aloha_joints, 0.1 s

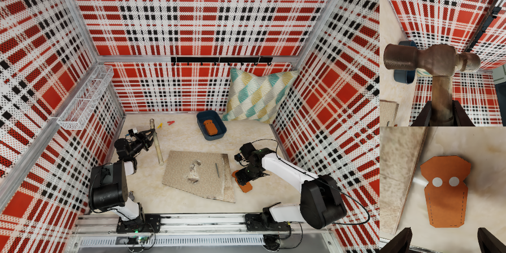R joints 19 79 46 -58 0 -6, 194 -240 62, -2 0 -100, 41 -91 0, 77. L joints 14 90 31 61 54 -95, 393 257 221, 76 -65 2, 4 7 100, 21. Camera -123 75 884, 64 -1 -76, -1 -100 1
[0.237, 1.577, 0.532, 1.069, 0.934, -1.660, 0.24, 0.324, 1.377, 0.805, -1.016, 0.003, -0.104, 0.89]

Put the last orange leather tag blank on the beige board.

[0.237, 1.577, 0.532, 1.069, 0.934, -1.660, 0.00, 0.321, 1.447, 0.765, -0.898, 0.006, -0.134, 0.92]
